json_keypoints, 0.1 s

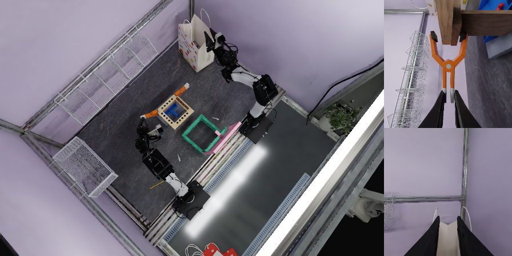R 479 -391 383, 89 -22 39, -25 -97 2, 30. L 486 154 115, 73 -69 0, 0 -1 -100, 17. Camera -11 290 1498, 18 -20 -96, -74 -67 0
{"right": {"points": [371.4, -364.1, 336.3, 484.7, -366.3, 382.9, 472.4, -414.8, 383.7]}, "left": {"points": [398.4, 236.6, 115.3, 485.5, 154.0, 97.0, 485.7, 154.2, 133.9]}}

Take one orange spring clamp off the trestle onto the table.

{"right": {"points": [371.5, -364.2, 336.2, 484.9, -366.3, 382.7, 472.5, -415.2, 383.5]}, "left": {"points": [404.3, 269.6, 118.0, 493.0, 189.6, 102.5, 494.8, 190.3, 122.4]}}
